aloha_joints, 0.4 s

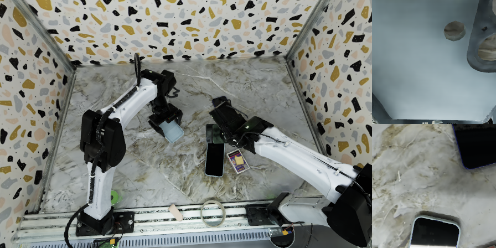R joints 37 84 58 -42 11 36, 282 -132 110, 43 7 -90, 0 -100 -8, 92. L joints -29 131 113 -83 20 -65, 328 62 76, -30 -22 -93, 61 -79 -1, 74. Camera -8 10 775, 45 -1 -89, -5 -100 -1
[-0.509, 2.278, 1.978, -1.449, 0.344, -1.135, 0.80, 0.651, 1.458, 1.018, -0.740, 0.187, 0.625, 0.99]

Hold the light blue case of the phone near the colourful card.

[-0.509, 2.278, 1.978, -1.449, 0.344, -1.135, 0.37, 0.709, 1.558, 1.207, -1.095, 0.102, 0.808, 1.00]
